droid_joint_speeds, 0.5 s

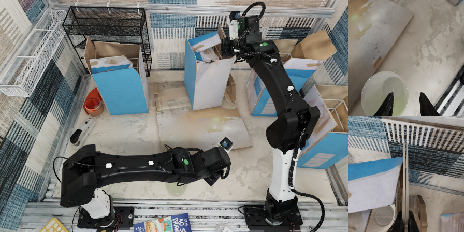R joints 15 120 131 -42 3 2, 576 -168 314, 83 16 -53, 18 -98 -1, 6. L joints -77 93 69 -31 -17 -22, 142 -91 136, 39 -47 -79, -76 -65 1, 35. Camera -138 40 861, 56 1 -83, -1 -100 -2

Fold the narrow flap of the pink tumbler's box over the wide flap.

[0.01, 0.04, -0.01, -0.04, 0.01, -0.02, 1.00, 0.00, 0.01, 0.00, 0.00, 0.00, 0.00, 0.61]
